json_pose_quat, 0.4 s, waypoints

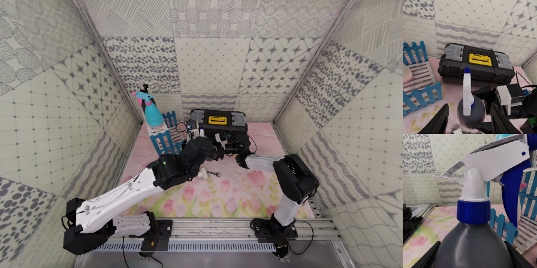R 335 30 218, 1 100 2, 100 -1 -5, 72. L 289 66 361, 92 -15 -37, -8 -98 20, 50. Camera -46 61 801, 64 0 -77, 0 -100 0
{"right": {"position": [0.335, 0.030, 0.218], "rotation": [0.513, -0.511, -0.480, -0.494], "gripper": 0.072}, "left": {"position": [0.289, 0.066, 0.361], "rotation": [0.107, 0.827, 0.021, 0.552], "gripper": 0.050}}

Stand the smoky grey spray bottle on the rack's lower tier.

{"right": {"position": [0.341, 0.027, 0.241], "rotation": [0.515, -0.493, -0.466, -0.525], "gripper": 0.066}, "left": {"position": [0.290, 0.057, 0.370], "rotation": [0.103, 0.823, 0.038, 0.557]}}
